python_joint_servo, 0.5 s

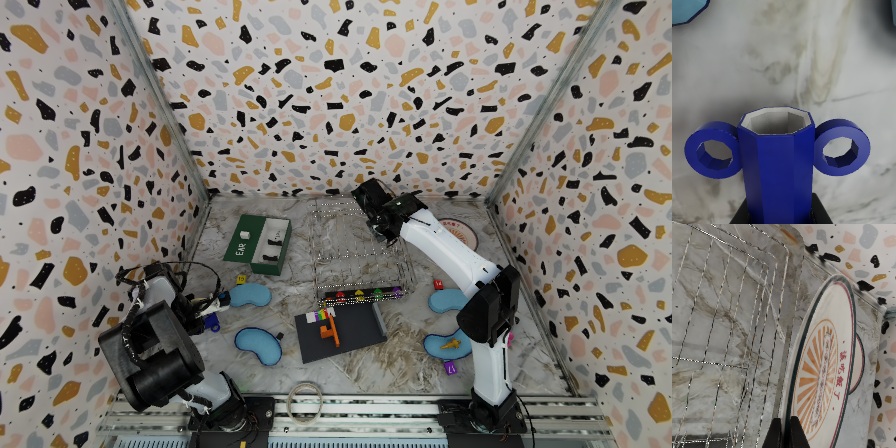R joints 37 120 120 -67 36 2, 439 -98 229, 63 -28 -73, 26 -81 53, 5. L joints 36 88 51 -54 2 95, 199 442 50, 3 -4 -100, -86 -51 -1, 28. Camera -110 67 870, 64 -1 -77, 1 -100 2
right.servo_j([0.646, 2.086, 2.095, -1.174, 0.626, 0.041])
right.gripper.move(0.005)
left.servo_j([0.624, 1.544, 0.895, -0.938, 0.028, 1.663])
left.gripper.move(0.028)

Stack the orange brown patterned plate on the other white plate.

right.servo_j([0.453, 2.160, 1.882, -0.945, 0.935, -0.198])
right.gripper.move(0.000)
left.servo_j([0.627, 1.562, 0.920, -0.957, 0.056, 1.756])
left.gripper.move(0.016)
